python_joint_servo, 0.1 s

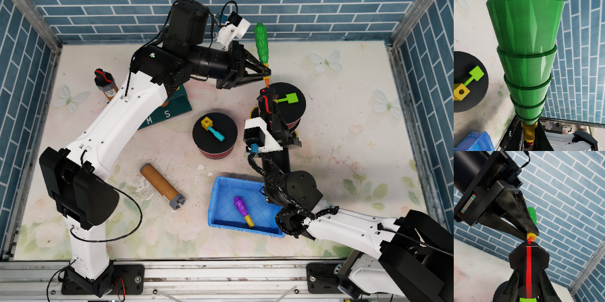R joints 49 85 30 74 42 -43, 334 -98 275, 97 9 23, -4 -87 49, 20. L joints -30 121 119 -32 54 -49, 403 -86 302, 2 -95 -33, -22 -32 92, 14. Camera 10 -12 845, 37 1 -93, 0 -100 -1
right.servo_j([0.852, 1.492, 0.525, 1.297, 0.735, -0.752])
right.gripper.move(0.020)
left.servo_j([-0.518, 2.110, 2.085, -0.555, 0.940, -0.852])
left.gripper.move(0.014)

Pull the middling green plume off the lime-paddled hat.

right.servo_j([0.844, 1.487, 0.521, 1.291, 0.726, -0.748])
right.gripper.move(0.008)
left.servo_j([-0.511, 2.133, 2.130, -0.580, 0.947, -0.839])
left.gripper.move(0.012)
